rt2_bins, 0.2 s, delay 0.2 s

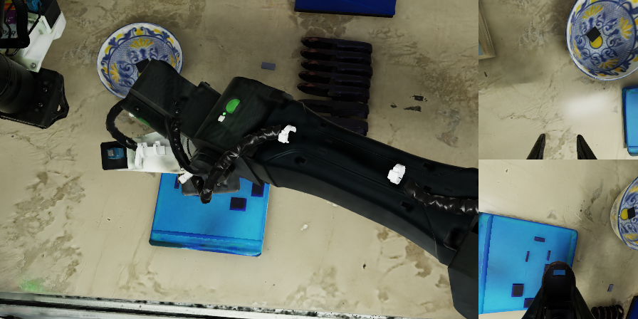R 254 86 105, 24 23 -94, 96 8 26, 26. L 317 279 108, 16 -15 -98, -29 -95 10, 29. Camera 3 2 860, 31 4 -95, 1 -100 -4

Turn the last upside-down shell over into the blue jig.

0 128 134 124 116 139 114 255 129 128 128 128 130 126 178
